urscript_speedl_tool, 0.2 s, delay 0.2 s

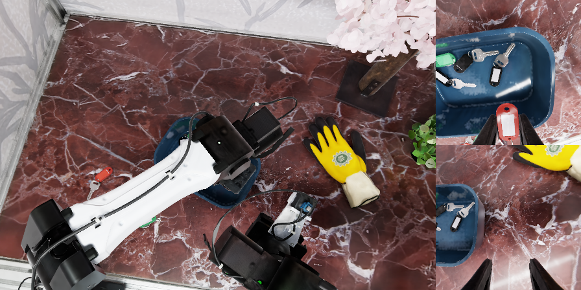R 117 635 34, 18 81 55, 86 14 -49, 39. L 22 650 144, 3 100 9, 79 3 -61, 22. Camera 766, 1 95 30, 100 -1 0

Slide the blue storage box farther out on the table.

speedl(in_tool([0.000, 0.000, 0.000, 0.00, 0.00, 0.00]), a=5) # right
rq_move(140) # right
speedl(in_tool([0.003, -0.002, -0.010, -0.01, 0.05, 0.00]), a=5) # left
rq_move(201) # left
